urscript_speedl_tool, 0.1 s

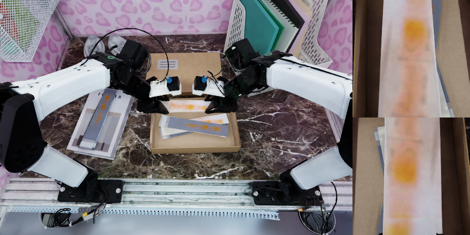R 80 585 367, -60 80 2, 2 0 100, 36. L -60 581 369, 61 80 -1, -5 2 -100, 42. Camera 713, -4 87 49, 100 4 0

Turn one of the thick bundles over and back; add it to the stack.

speedl(in_tool([0.000, 0.000, 0.000, 0.00, 0.00, 0.00]), a=5) # right
rq_move(185) # right
speedl(in_tool([0.000, 0.000, 0.000, -0.02, 0.00, -0.02]), a=5) # left
rq_move(182) # left
